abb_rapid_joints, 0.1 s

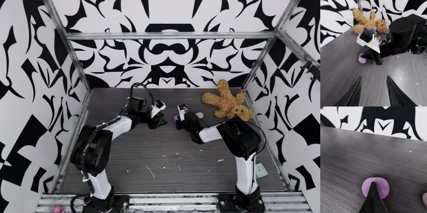R joints 31 120 56 36 9 5, 462 -57 43, 82 32 -49, 35 -94 -1, 0. L joints -20 102 62 -2 46 26, 380 42 144, 24 -85 -47, -94 -33 12, 54. Camera -115 73 879, 62 -1 -78, -1 -100 1
T_ROB_R: MoveAbsJ [31.4,120.3,55.7,36.4,8.6,5.2], vmax, fine, tool0;
T_ROB_R: g_MoveTo 0.0;
T_ROB_L: MoveAbsJ [-20.0,101.7,62.4,-1.8,45.8,26.0], vmax, fine, tool0;
T_ROB_L: g_MoveTo 54.3;

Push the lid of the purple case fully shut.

T_ROB_R: MoveAbsJ [31.4,120.9,53.2,35.7,8.7,5.2], vmax, fine, tool0;
T_ROB_R: g_MoveTo 0.1;
T_ROB_L: g_MoveTo 54.6;
